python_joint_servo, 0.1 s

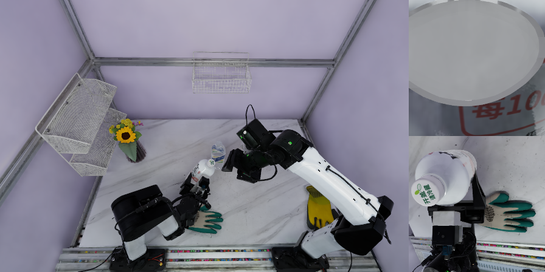R joints 45 88 100 -76 -11 64, 217 -38 288, 16 45 -88, -24 -84 -48, 58. L joints -56 103 16 80 -44 19, 286 82 123, 97 -21 -9, -23 -89 -40, 63. Camera -114 67 882, 64 -2 -77, -1 -100 1
right.servo_j([0.788, 1.528, 1.746, -1.325, -0.197, 1.124])
right.gripper.move(0.058)
left.servo_j([-0.973, 1.790, 0.274, 1.393, -0.773, 0.337])
left.gripper.move(0.063)

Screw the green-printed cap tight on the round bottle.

right.servo_j([0.795, 1.521, 1.738, -1.317, -0.186, 0.411])
left.servo_j([-0.821, 1.797, 0.282, 1.418, -0.567, 0.259])
left.gripper.move(0.022)
